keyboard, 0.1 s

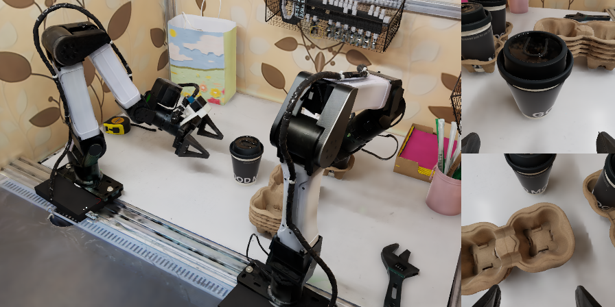R 206 586 840, -45 79 41, 72 5 69, 59. L -48 667 1010, 88 35 -33, -35 -1 -94, 92. Camera 763, 0 57 82, 100 0 0

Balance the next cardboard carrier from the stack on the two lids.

R> a4 r1 s3 k1 q2 l1 x1
